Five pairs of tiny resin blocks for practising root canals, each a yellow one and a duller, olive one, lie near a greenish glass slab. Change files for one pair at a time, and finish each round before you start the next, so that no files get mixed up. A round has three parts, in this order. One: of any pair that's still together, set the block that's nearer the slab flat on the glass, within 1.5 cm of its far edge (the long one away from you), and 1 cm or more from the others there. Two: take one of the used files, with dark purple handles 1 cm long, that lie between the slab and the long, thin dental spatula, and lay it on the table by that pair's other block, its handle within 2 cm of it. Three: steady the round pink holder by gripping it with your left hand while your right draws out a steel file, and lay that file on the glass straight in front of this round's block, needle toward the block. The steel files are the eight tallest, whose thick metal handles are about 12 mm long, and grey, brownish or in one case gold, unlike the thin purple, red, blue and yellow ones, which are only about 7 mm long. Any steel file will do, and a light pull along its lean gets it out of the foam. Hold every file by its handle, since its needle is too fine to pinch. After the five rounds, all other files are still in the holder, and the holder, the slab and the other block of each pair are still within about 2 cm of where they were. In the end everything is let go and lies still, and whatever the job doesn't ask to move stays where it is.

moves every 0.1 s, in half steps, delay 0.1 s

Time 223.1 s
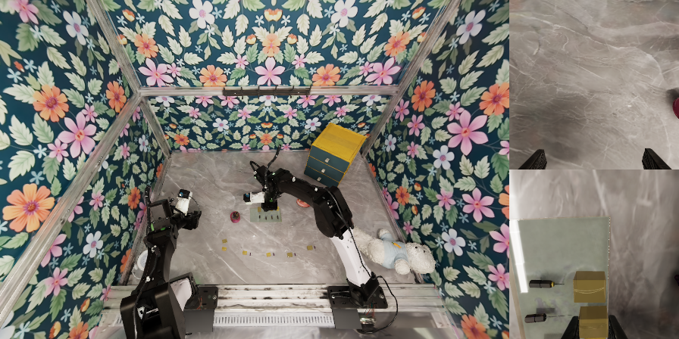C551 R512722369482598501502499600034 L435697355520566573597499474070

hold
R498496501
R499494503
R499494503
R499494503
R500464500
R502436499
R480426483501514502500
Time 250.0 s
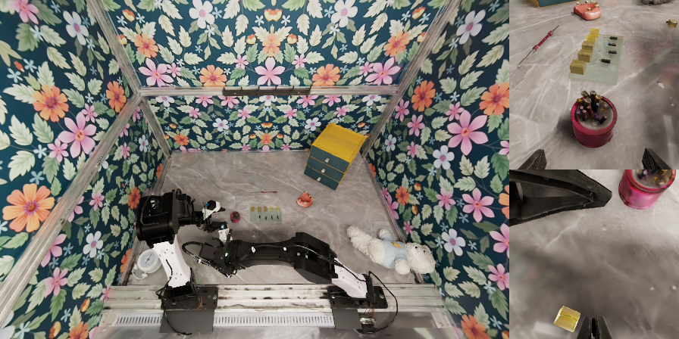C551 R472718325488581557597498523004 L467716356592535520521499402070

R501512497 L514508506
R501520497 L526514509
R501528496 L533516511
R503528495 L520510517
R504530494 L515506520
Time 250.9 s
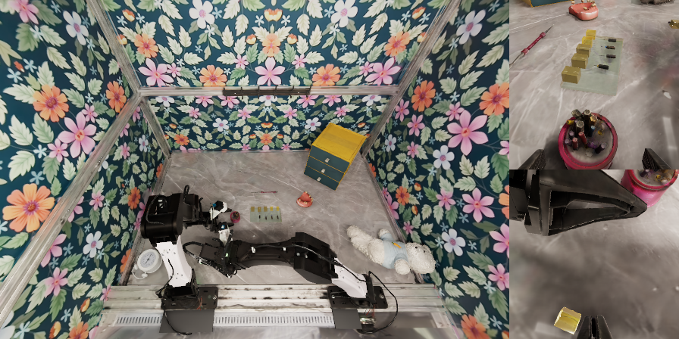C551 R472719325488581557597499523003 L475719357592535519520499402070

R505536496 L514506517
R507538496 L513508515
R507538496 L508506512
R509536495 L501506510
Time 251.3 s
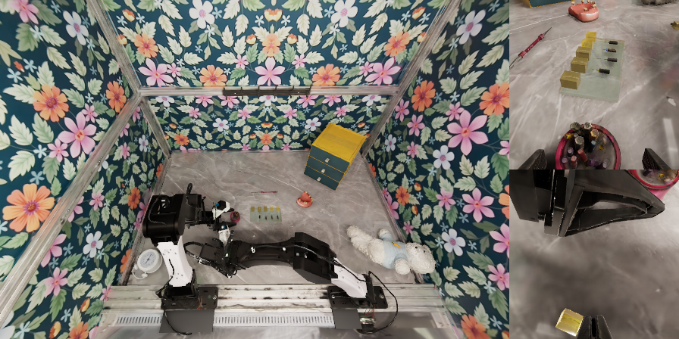C551 R472720325487581557597499523003 L477719358592535519520499402070

R507534496 L498508507
R509532495 L497508505
R507532496 L497508505
R507532496 L497508505
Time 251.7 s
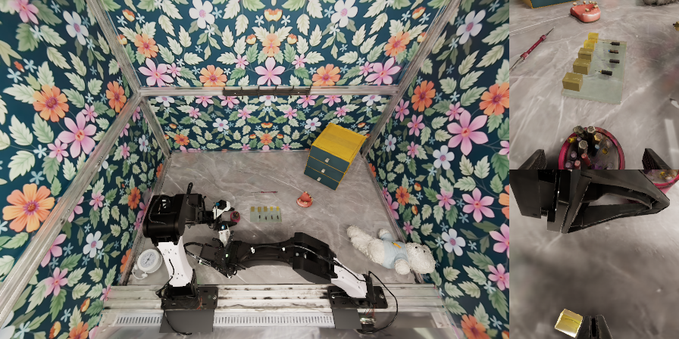C551 R472721325487581557597499523003 L478719358592535519521499402070

R507528496 L499508503
R505516496 L499508503
R501504497 L500506500
L500506500
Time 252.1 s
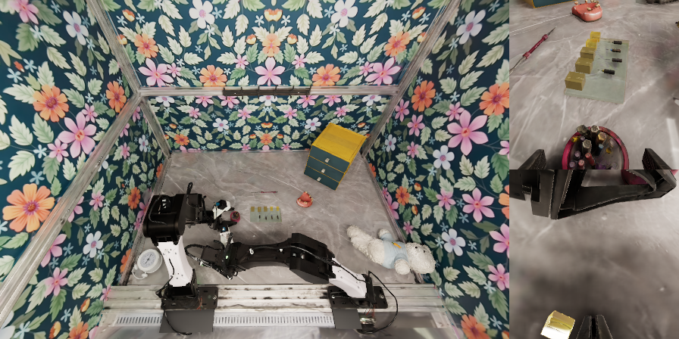C551 R473724325489581557597497523003 L477719359592535520521500402070

hold
hold
hold
hold
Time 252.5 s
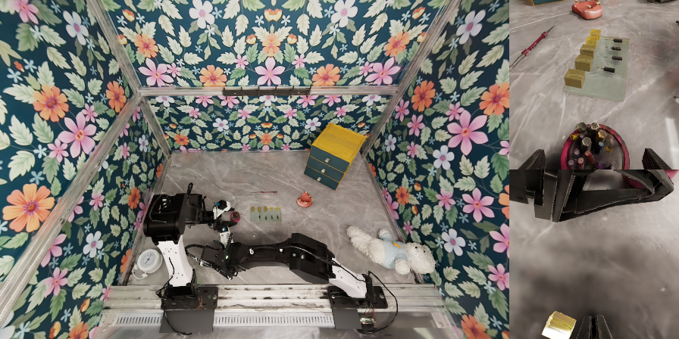C551 R473724325489581557597497523003 L477720359591535520522499402070

hold
R499500498498500501514 L500498500502502499468
R499500498498500501509 L500500500502502499468
R501500497498502501506 L500500500502502499483
L500498500502500499494
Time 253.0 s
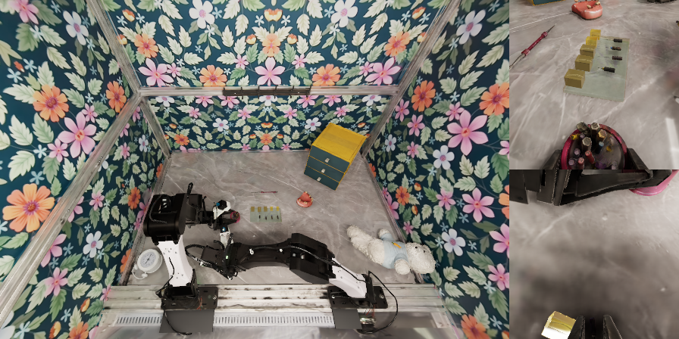C551 R472724325489581557597498523012 L477720359591535520522499402045

L501498502502500499494
L500498500502500499494
L500498500500500500504
R501470497
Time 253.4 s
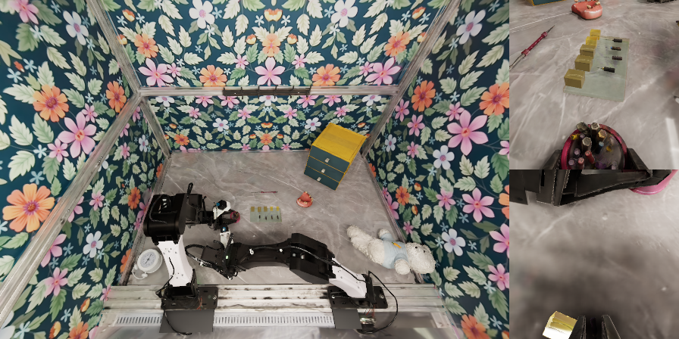C551 R472724325489581557598498522012 L477720359591535520522499402045

R501440497499498498500
R503410501497500499500
R499382509
R496368514502502508500
R509368527492508513500
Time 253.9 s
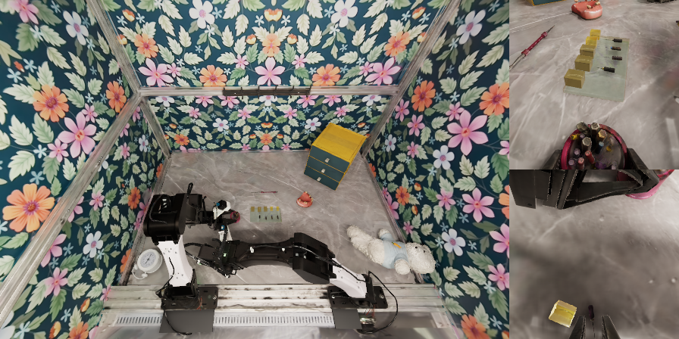C551 R472716324491583555597496523012 L477720359591535520522499402045

R520376538480514517500
R528408548471518520500
R533436557465522522500
R533458550461522523500
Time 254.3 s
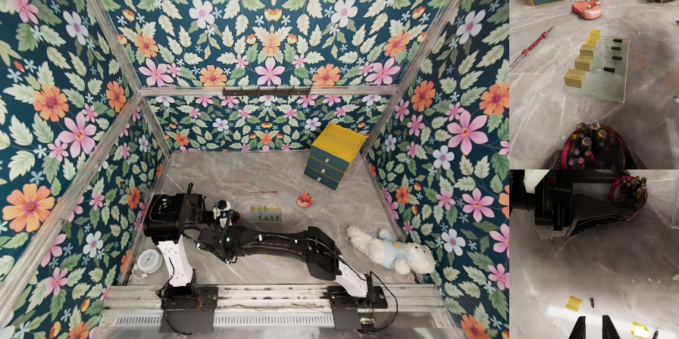C551 R475704330488589545599505515012 L477720359591535520522499402045

R530470541459520524500
R524468536458520526500
R524466536458520526500
R522466537460520527500
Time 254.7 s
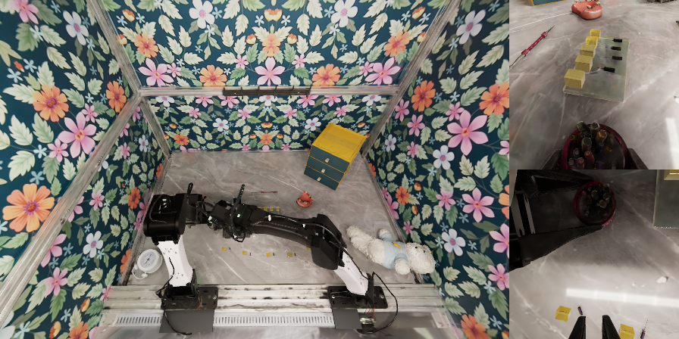C551 R480705336486595528599514502012 L477720359591535520522499402045

R520464538460520527500
R516462537461518529500
R512460536461518529500
R502458539462518531500
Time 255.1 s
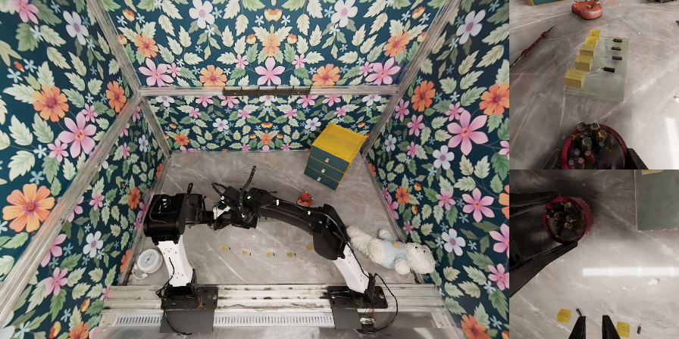C551 R486705344478597506596522484012 L477720359591535520522499402045

R496464539462520531500
R493478536459518528500
R493498532455518523500
R493504530454518521500
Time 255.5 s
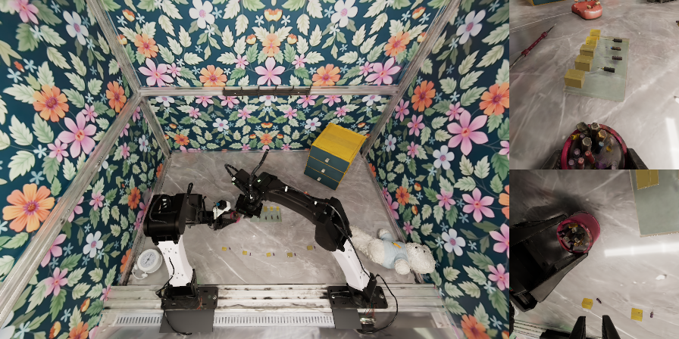C551 R486701351465593492589531468012 L477720359591535520522499402045

R495502529454518521500
R495494529455518523500
R493490532455520525500
R496492533455520525500
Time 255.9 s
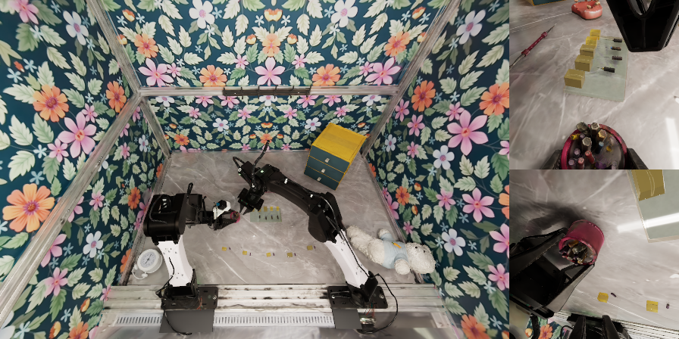C551 R486703357454586477582531452012 L477720359591535520522499402045

R495494531455520523500
R495510529461516521500
R495522523466514519500
R497528516471510515500
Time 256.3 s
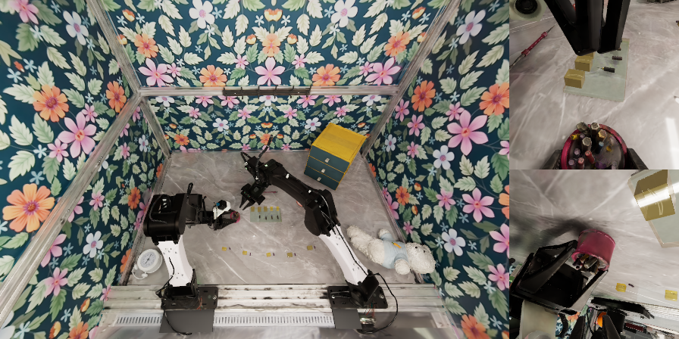C551 R486705361445577467575528440012 L477720359591535520522499402045

R494522514481508514500
R488518508489504512500
R484514503495502510500
R482512502498500507500
